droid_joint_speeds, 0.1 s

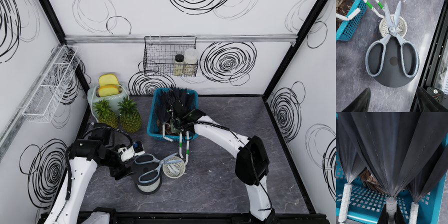R joints 41 120 106 -48 18 28, 419 2 153, 54 8 -84, 15 -99 1, 10. L joints -6 62 65 -78 28 61, 187 207 220, 16 -50 -85, -95 -33 1, 66. Camera -123 60 929, 63 0 -78, -1 -100 0

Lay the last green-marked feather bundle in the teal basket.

[0.00, -0.01, -0.01, 0.01, 0.01, 0.00, 0.70, 0.00, 0.00, 0.00, 0.00, 0.00, 0.00, 0.30]
